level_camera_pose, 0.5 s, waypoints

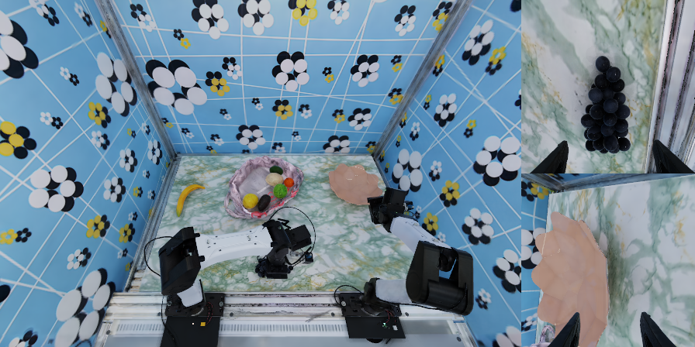R 479 791 473, 22 71 67, 21 63 -75, 52. L 53 786 234, 5 100 2, -2 3 -100, 75. Camera 888, 0 77 64, 100 1 0
R620698368522571567521563425052 L513696309505600502498503400075

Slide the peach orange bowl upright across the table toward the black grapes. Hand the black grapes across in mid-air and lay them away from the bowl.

R620707375522571567521563425052 L513711309506600503498503400074
